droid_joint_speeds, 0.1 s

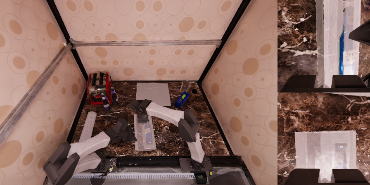R joints 53 120 101 -61 12 50, 250 29 67, 27 0 -96, 4 -100 1, 0. L joints -40 66 23 -9 17 -53, 141 79 37, 27 -60 -75, 4 -77 64, 3. Camera -125 62 876, 64 -1 -77, -1 -100 0

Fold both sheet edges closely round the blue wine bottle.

[-0.03, -0.05, -0.27, 0.26, 0.01, -0.05, 1.00, 0.00, 0.00, 0.00, 0.00, 0.00, 0.00, 1.00]
